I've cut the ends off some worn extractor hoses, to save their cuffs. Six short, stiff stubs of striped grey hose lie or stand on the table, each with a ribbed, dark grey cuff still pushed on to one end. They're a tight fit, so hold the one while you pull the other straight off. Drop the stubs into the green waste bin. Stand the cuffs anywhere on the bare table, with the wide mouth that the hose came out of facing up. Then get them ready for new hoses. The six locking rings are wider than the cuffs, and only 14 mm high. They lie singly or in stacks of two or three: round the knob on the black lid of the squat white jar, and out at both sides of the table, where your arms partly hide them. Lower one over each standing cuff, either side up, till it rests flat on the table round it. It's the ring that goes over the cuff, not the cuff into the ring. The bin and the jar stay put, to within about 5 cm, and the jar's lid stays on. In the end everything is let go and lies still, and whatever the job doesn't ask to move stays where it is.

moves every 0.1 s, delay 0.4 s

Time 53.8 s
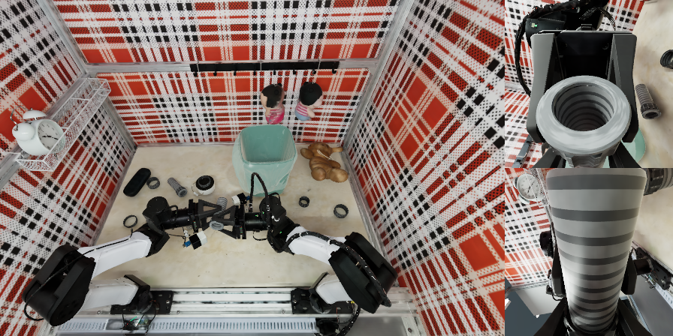C551 R465671331400504498505598481044 L471672341598501518502598481036

R507497474501496501490 L495503515
R509498476500497501490 L494504513
R511501482 L493503511
R517505487500499498490 L488500509501500499490
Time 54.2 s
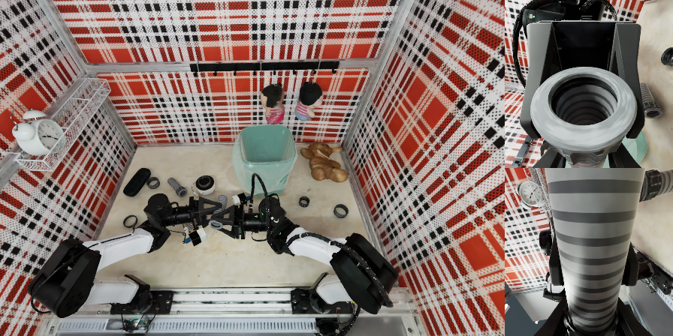C551 R464670331400505501505598481044 L471673344599501516502598480036

R522508491501499497490 L483497508500501499490
R516516500506500495490 L491486513495499498490
R507523508512499493490 L503476517490498497490
R501525508511499492490 L509477515489498497490
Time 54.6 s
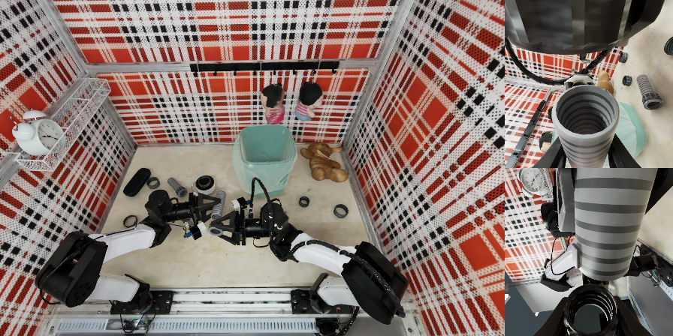C551 R466667324400502498502599483044 L468674350598502520502598479036

R497526511513498492490 L512478517485496497490
R495520514516498493490 L515480519482495497490
R494517517519499494490 L516478522481494497490
R494519517520499493490 L517477526480493497490
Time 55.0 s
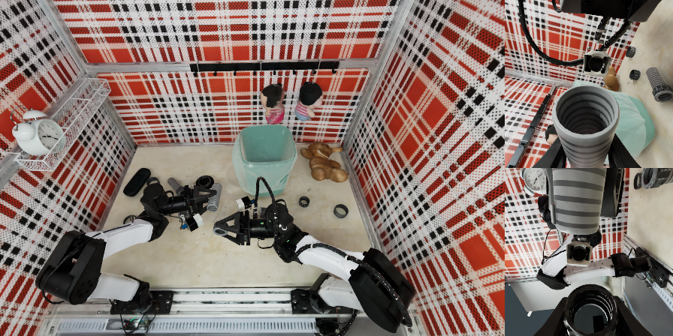C551 R468671326400506500506599491044 L467666356598499522506597478036

R494520517520499493490 L517481528478492498490
R494519518519500493490 L517485528478492498490
R495520520520500492490 L517486529478492498490
R496521521520500492490 L518487531477491497490
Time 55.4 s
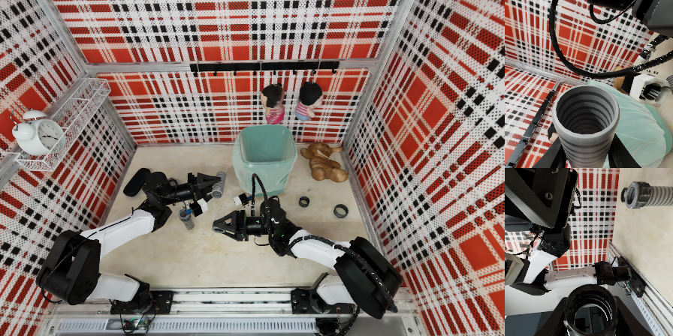C551 R466676330401512501512599503044 L471657361597497525511594469036

R496520520519500492490 L518490530478492498490
R497522520519500492490 L520491531478492497490
R496522520520500492490 L521493532478492497490
R497520519519500492490 L520496530480492497490
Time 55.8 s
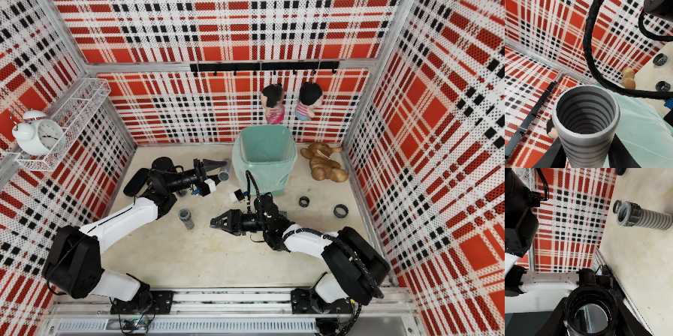C551 R463681335402518503518596521044 L477647369595497531517588456036

R497521520519501492490 L522499532479492497490
R498521521520500491490 L524500533479492497490
R498520520519500492490 L523501532480492497490
R498520521519500492490 L524506532480492497490
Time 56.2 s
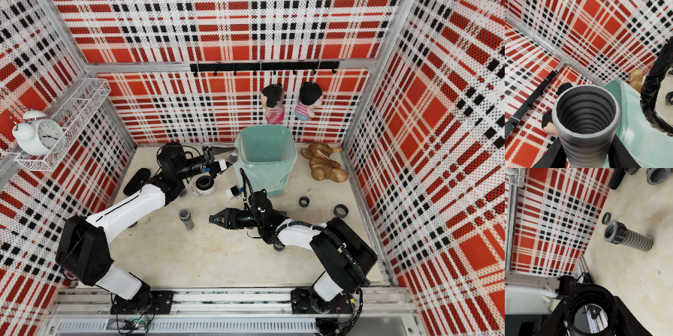C551 R460686341403523507524589539044 L484640379593499538524579443036

R498520521519500492490 L526509533480492496490
R498519520518500492490 L526510532482493496490
R498519521519500492490 L527514532481492496490
R498518522520500492490 L528516532481492496490
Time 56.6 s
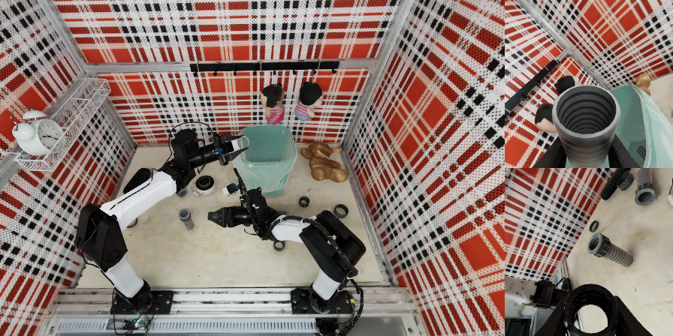C551 R458691347405528512530578554044 L491636389590502544531567433036

R499517522519500493490 L527514530483493496490
R497518525522500492490 L527516529483493496490
R496520528524500491490 L525518528483493496490
R494521532527500490490 L520516522485493496490
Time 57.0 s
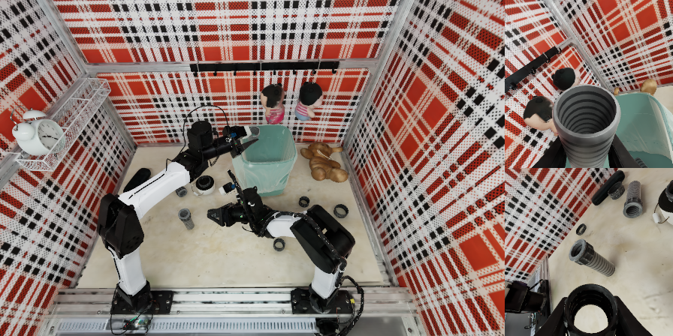C551 R456697353407532518536566567044 L500637399587505549539554426036

R494522532528500490490 L515515516487494497490
R494522532529500490490 L508513508491496499528
R494521532529500490490 L504509505495497500528
R494519529527500490490 L503508503497499500524
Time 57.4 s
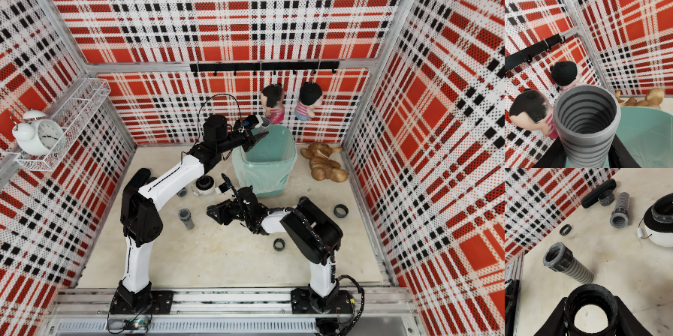C551 R453703360410536525540548578044 L508638408584507553546541422036

R495518526525500491490 L503508502
R498520518518500493490 L495508496496498501510
R501523512513500495490 L486509492494497502510
R503522505507500497490 L473510484491495504506
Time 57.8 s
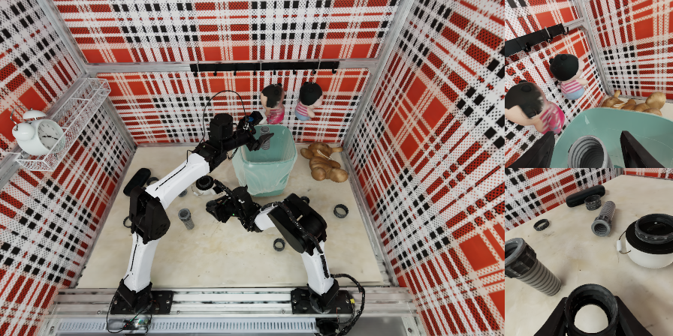C551 R450711369414537534544522587044 L510640411582510556550534420062

R503517503504499499490 L462499477491493503500
R502511501 L461484474494493501500
R502508500 L456479476496493500500
R502507500 L454487478495492501500
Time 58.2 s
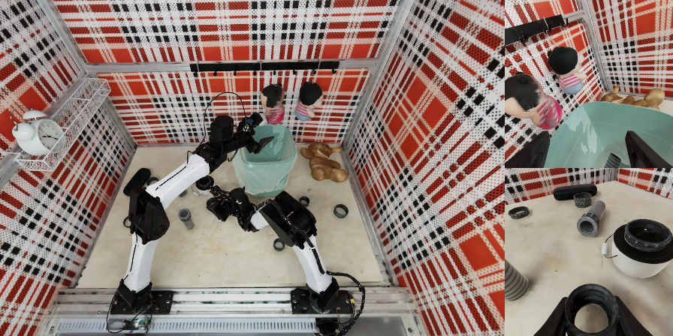C551 R449717375417537541545504589044 L509645410581515557551531419071

R503508499 L453502478493492502500
R503508499 L466507484493494502500
R503508499500499499525 L467509483494494502500
R503508499499499499525 L465509482494494502500
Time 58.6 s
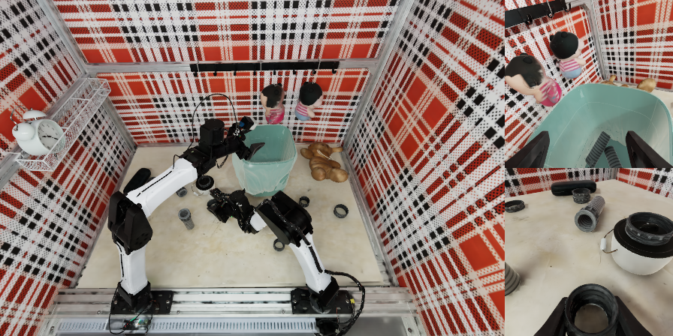C551 R449720376417536542545501589044 L497643402577522560555525420072

R503509499499499499522 L457513477493493503500
R503509499 L466504482496494502500
R503508499 L466503482496494501500
R503508499 L466508480495494501500
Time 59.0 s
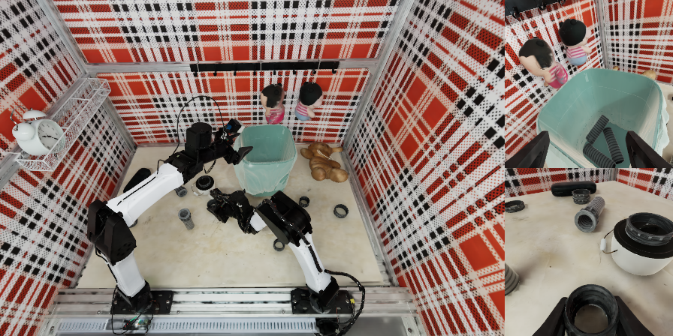C551 R449720376416535542545500589056 L489646397573527562559521422072

R503507499 L459518477493493502500
R503507498 L467513482495495502500
R503499497 L468511482496494502500
R504490496 L467513481495494502500
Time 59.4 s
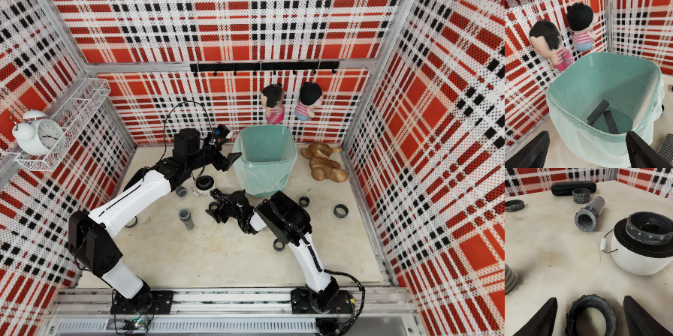C551 R449721376416535542545500589067 L479648392569532565563518425072

R505484495 L461521476493493502500
R505484496 L469515481495494502500
R506475491 L469515481495494502500
R507470486501500501500 L468517480494493502500
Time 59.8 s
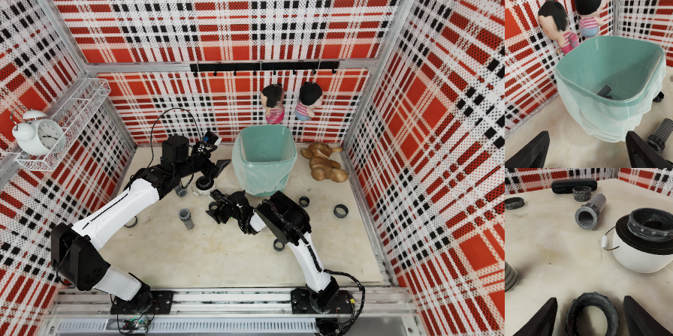C551 R449722375416536542545500589067 L469652387564537567567515428072

R508466481 L461524476492491502500
R507472486 L470518480493493502500
R501480477501502502495 L470517480493493502500
R497490465501503503495 L469520479492492502500
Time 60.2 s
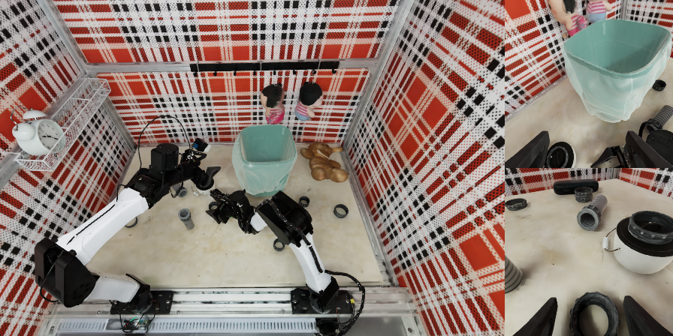C551 R450719374416536541544501590067 L459656382559542569571513431072

R495494455501503505500 L462527475490490503500
R496487469502503506500 L471522480492492503500
R498476475504505509500 L471520480491492503500
R499470474506506510500 L469522479490490503500
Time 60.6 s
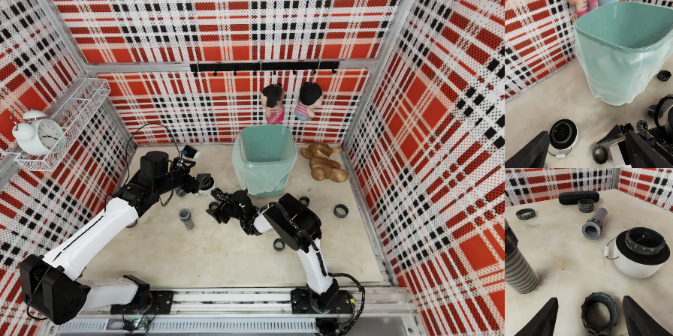C551 R451714368416535542544499590063 L449661376552548571577509437072

R500471466506507511500 L463527475488488503500
R493475467505505510500 L461527471486486503500
R489477477504506510500 L460527470484485504500
R492478491503507509500 L467525474486487504500
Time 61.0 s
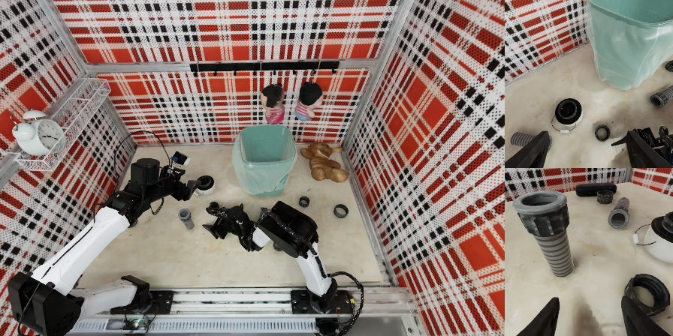C551 R449716356415534541544500590063 L441664371546553571582507443072

R492485502502506507500 L466527473484486504500
R491492508500505505500 L466527472483485504500
R493496509499504503500 L472523477485487504500
R496497506499503502500 L474520477485487504500
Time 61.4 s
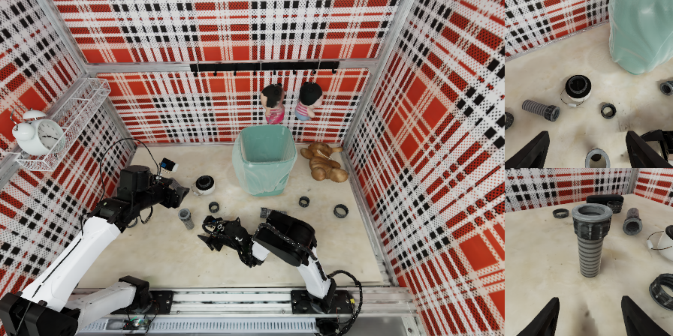C551 R446713345414527543544498590063 L430669365535562571589503454072

R500498503 L475516479486487503500
R501498502 L475511482488487503500
R501499502 L480511488490488503500
R501499502 L485512492491490503500
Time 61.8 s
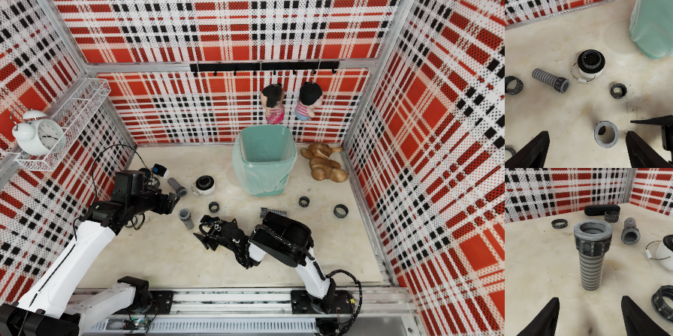C551 R443711346414523546547499588063 L422674359524572565594500466072

L489514495492492502500
L492513498494494502500
L494510500497496501500
L495509502498498501500
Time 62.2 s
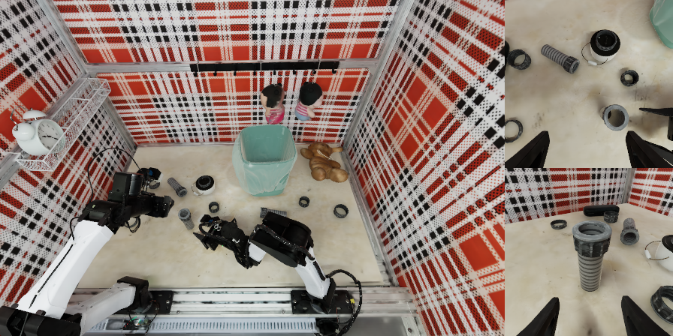C551 R443711346414523546547499588063 L416677355515579559597499477072

L497510503
L497510504
L498509502
L497508500
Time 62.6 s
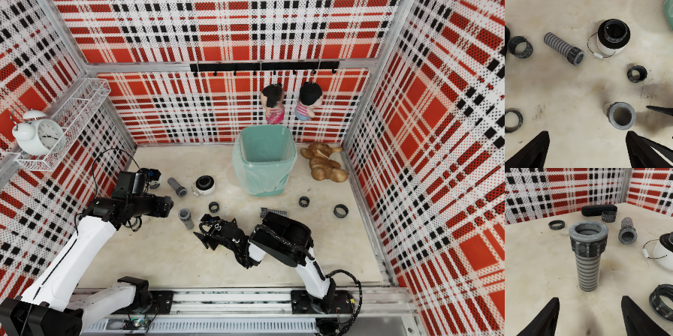C551 R443711347415523548549500587063 L414681355511583555598499482072

L497508499
L497508498
L497508498
L497508498
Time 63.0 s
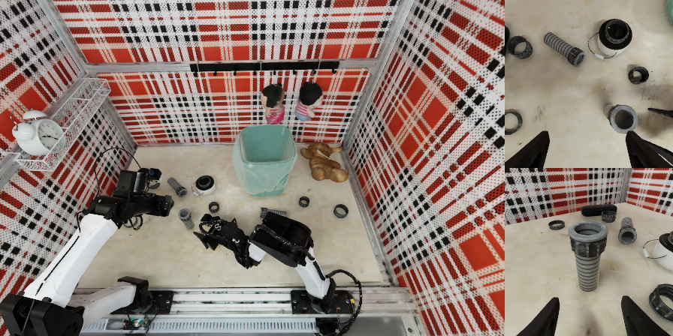C551 R443711347415523548549500587063 L414681356511583555598499482072

L497507498
L498504499
hold
hold
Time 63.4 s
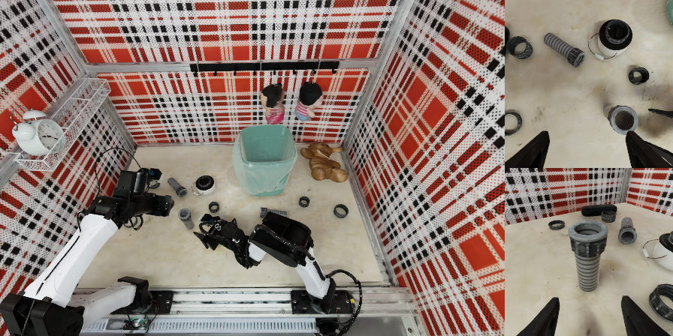C551 R443711347415523548549500587063 L414682356511583555598499483072

hold
hold
hold
R496499501
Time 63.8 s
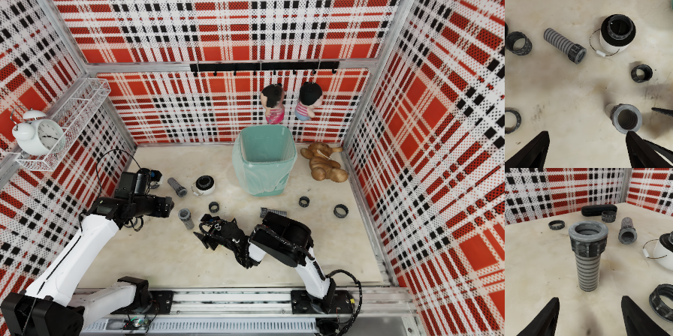C551 R443711347415523548549500587063 L414684356510583554599499483072

R493500503
R489502506
R487507507
R486514508498500497500
R487517508498500496500
R487518507498500495500
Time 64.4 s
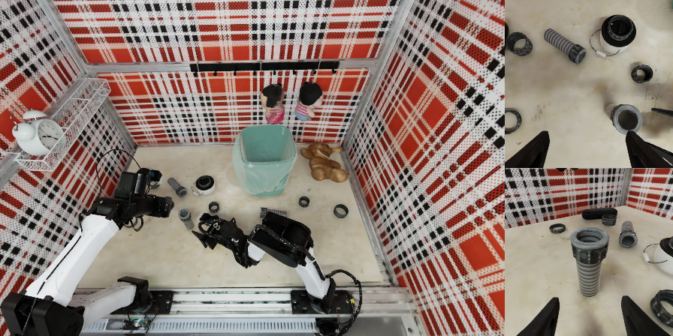C551 R441708347414520548549500587063 L414684356510583554599499483072

R488518507498500495500
R489518507498500495500
R490518506497500496500
R491518505497500495500
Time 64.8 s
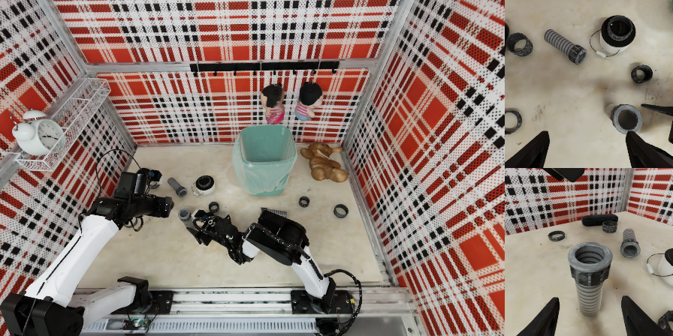C551 R436708350414518548549500587063 L414683356510583555599500483072

R492518505498500495500
R495516503498500496500
R495517503498500496500
R496517503498500496500
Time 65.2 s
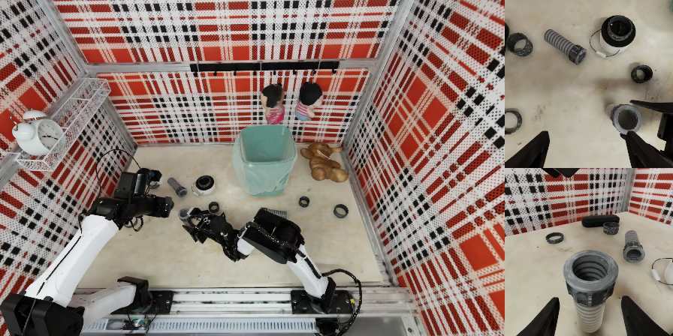C551 R431709353414518548549500587063 L414683356510583555599500483072

R496516503498500496500
R496515503498500496500
R497515502498500496500
R498515502498500496500
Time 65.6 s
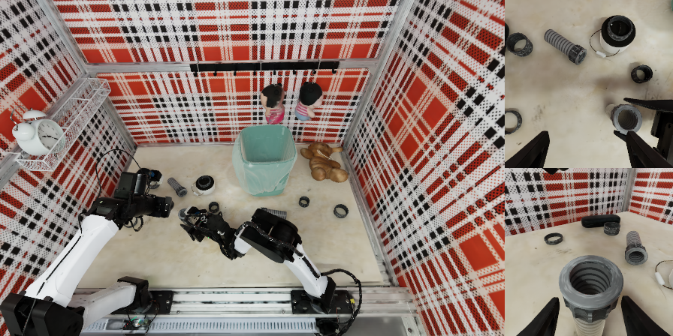C551 R429709354414518548549500587063 L414683356510583555599500483072

R500516500498500496500
R501516500498500496500
R502516500498500496500
R501515500498500496500
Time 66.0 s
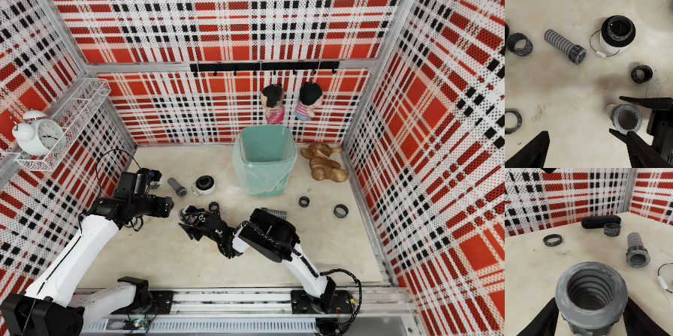C551 R427709355414518548549500587063 L414683356510583555599500483072

R501513500498500496500
R501507500
R501502500
hold
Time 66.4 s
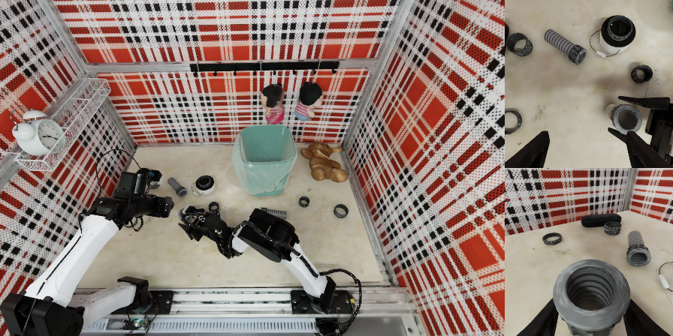C551 R427712355414520548549500587063 L414683356510583555599500483072

hold
hold
R500498501
hold
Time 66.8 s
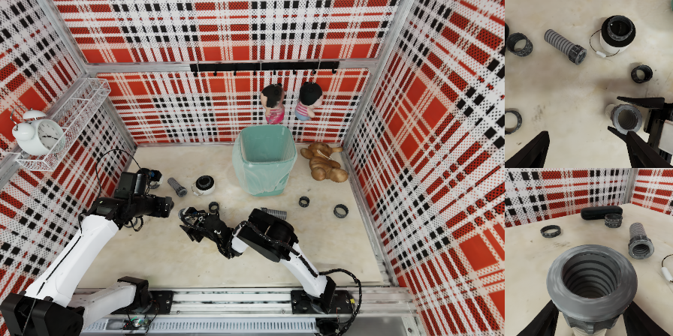C551 R427714355415523547549500587063 L414683356510583555599500483072

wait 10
R500499500500500501460 L501499499501499497500
R500499500500500501460 L502499499502498494500
R500488500500500500460 L505498498503498487500
R500477500500500500466 L509496499504497481500
R511468497505499499466 L515494499503498476500
R522459495509497499466 L521491498502500474500
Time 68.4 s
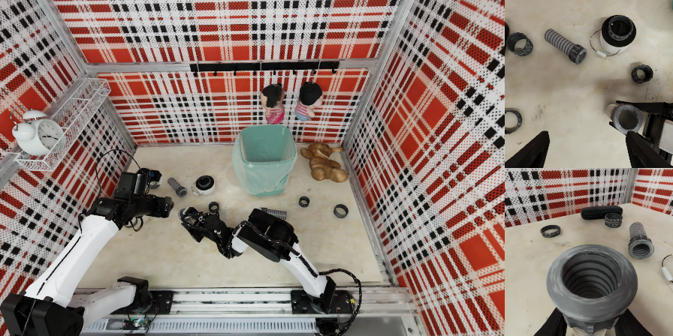C551 R427714355415523547548500587035 L413684355510583555599499484072

R522463494510497500490 L520491500501501478500
R529473493512496499490 L524491498499503479500
R535481492514495498490 L527491495497503478500
R536486490514494497490 L526491494497503480500
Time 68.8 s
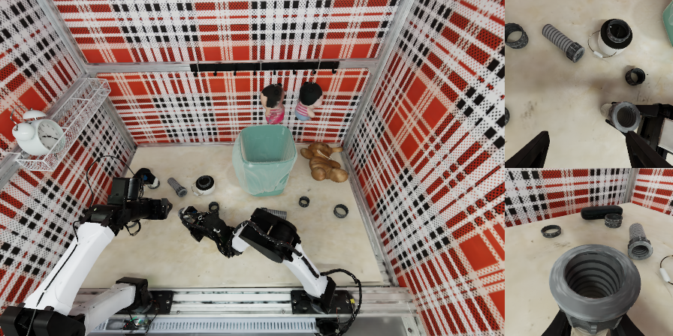C551 R428711354415524547548498588035 L413684354518580557598486488072

R536476490518493499490 L532492491495504479500
R535468490522492501490 L538493489493506477500
R527470490519493502490 L534494490494505481500
R527470490520492501490 L540496489493506479500
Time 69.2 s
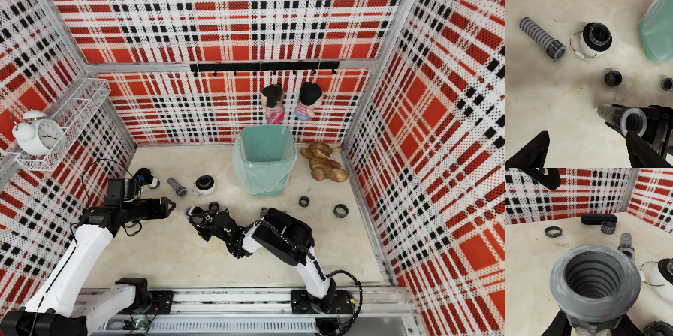C551 R440706352415524546544487589035 L419682352535576555593466489072

R529471488522491500490 L545497488493507477500
R524476489517493500490 L537496491495506481500
R524476490519493500490 L538495492496505479500
R524477489521492499490 L540492493496504477500
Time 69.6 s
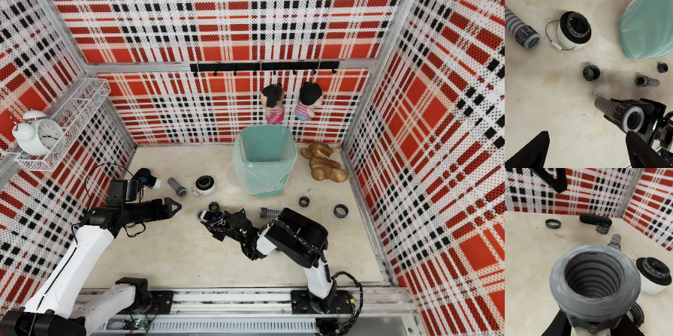C551 R449702351413520545540474588035 L426682350547573550587452489072

R530479486523490497490 L545494490495506474500
R531477488524490497490 L546493489495506472500
R527476487525489498490 L543491491495506472500
R524479485525489497490 L541488491495506471500
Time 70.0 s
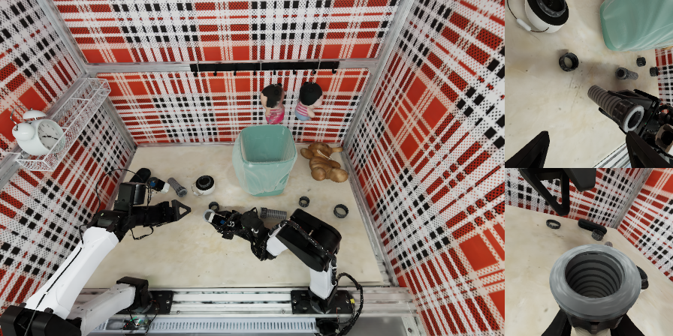C551 R458697349411515542533458584035 L437684346562566542576435490072

R522483484525489496490 L538485492495506471500
R521485484525489496490 L537484491495507471500
R520486485525488496490 L535483490494508472500
R519488485525488496490 L533482490493510473500
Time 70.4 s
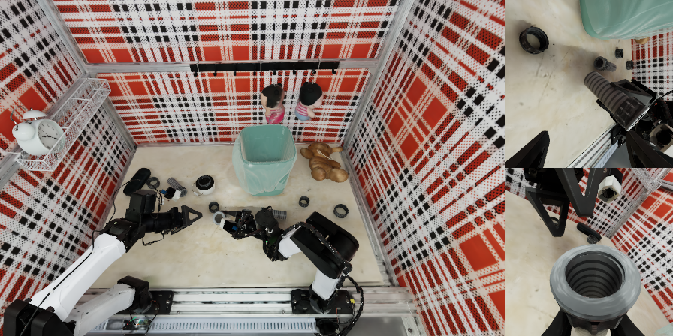C551 R467693348409511539526442577035 L447687342575556535561421494072

R518489485525488496490 L530481490492511474500
R516490483524489496490 L527481488492512475500
R515491484524489496490 L525480486492513476500
R514493484524489496490 L523479485492514477500
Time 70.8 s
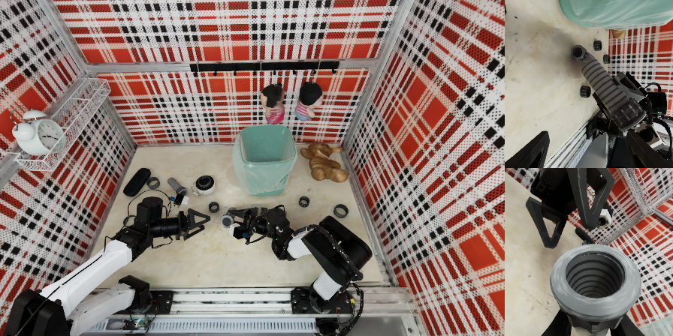C551 R474689347406507534517425564035 L456689339588539528541409500072

R514495485524490496490 L522478485491516479500
R513497485524490496490 L520477485491518481500
R511497486521491497490 L519478487495516485500
R509496487518492498490 L517481488499512489500
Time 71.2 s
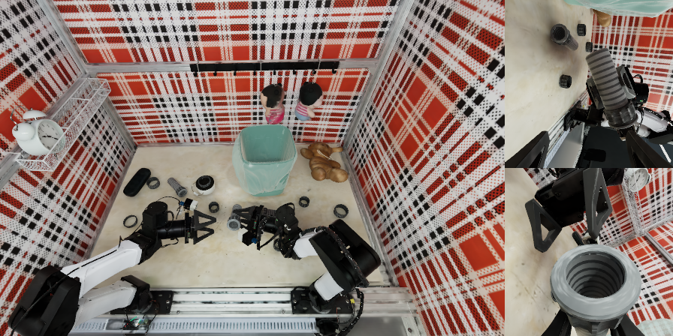C551 R479686345404504527510412546035 L463689336596523518521403511072

R506497488513494499490 L514482490502509492500
R504499489508496500490 L512485494503506495500
R503500490505497500490 L512489496503505496500
R503501492 L512491498502504497500
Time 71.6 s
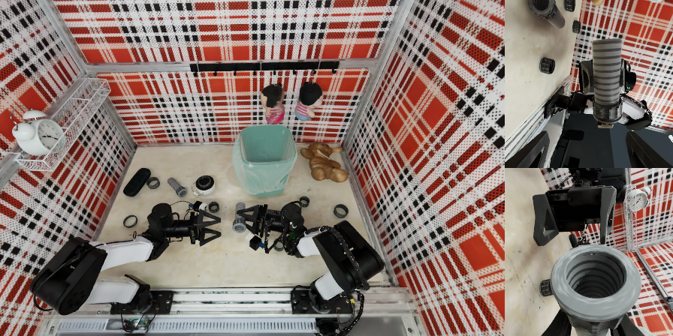C551 R482685344402502521504404527035 L469688334599510506509403522072

R503502494 L512491500502503498500
R503502495 L512491502503502498500
R502501495 L510491502503501498500
R501500497 L507493502
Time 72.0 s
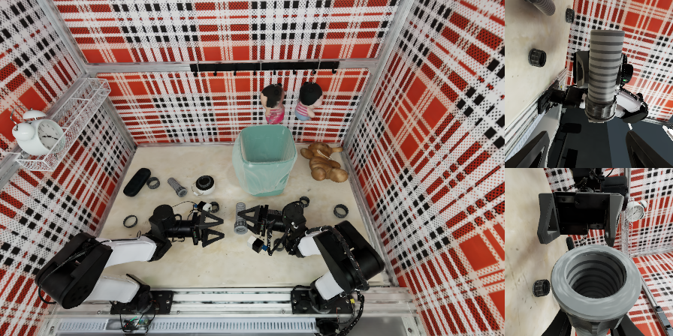C551 R483684343401500517503402518035 L472686332600506501506403521072

R501499498 L505494503
L505494502
L505494502
L505494502502502498500
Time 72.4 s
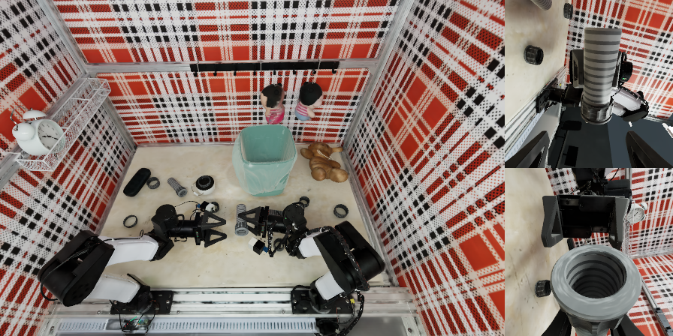C551 R484684341401501516502402518035 L474685331600506499506402521072

L504494502
L503495501
L502497499
hold
hold
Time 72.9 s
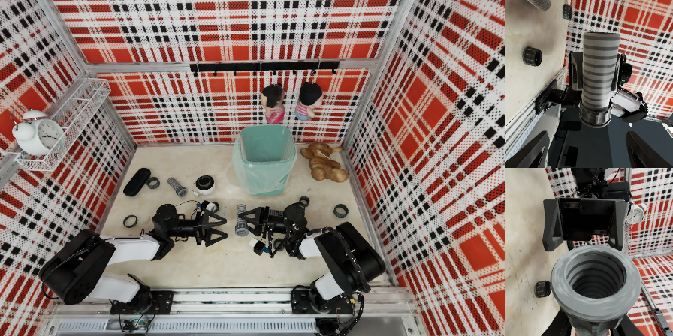C551 R484684341401500516502402518035 L475684332600505500505402520072

hold
hold
hold
hold
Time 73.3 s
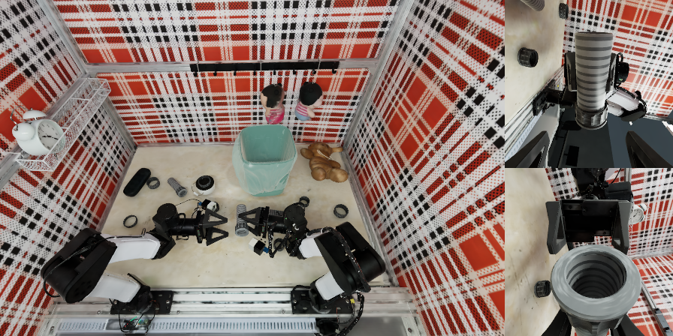C551 R484684341401500516502402518035 L475683332600504499504402519072

hold
L507500498
L515499497
L525497496
L530496498
L528497501500496500500
L524499503500494501500
L517500507500494501500
